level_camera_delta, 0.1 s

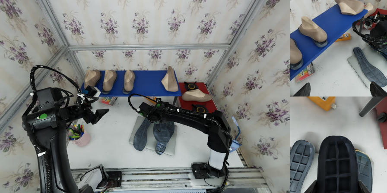R 100 659 381, 23 84 49, 97 -19 -14, 52. L -198 433 314, 57 49 66, 70 14 -70, 82. Camera 789, 1 76 65, 100 -1 0

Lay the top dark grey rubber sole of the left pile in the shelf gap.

R476476491481455514459 L521488493506518506499
